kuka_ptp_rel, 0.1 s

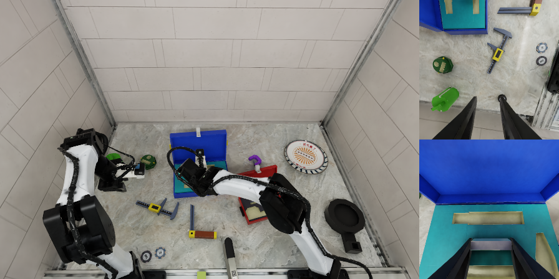R joints 55 132 102 -29 32 42, 387 92 59, 67 5 -74, 7 -100 0, 60. L joints 22 92 84 -82 15 106, 276 360 178, 8 -24 -97, -99 -9 -6, 38. Camera -122 66 886, 65 -1 -76, -1 -100 1

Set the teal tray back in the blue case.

R: PTP_REL {A1 0.04, A2 0.05, A3 0.00, A4 0.13, A5 0.17, A6 0.21}
R: GRIP(48.6)
L: GRIP(38.2)
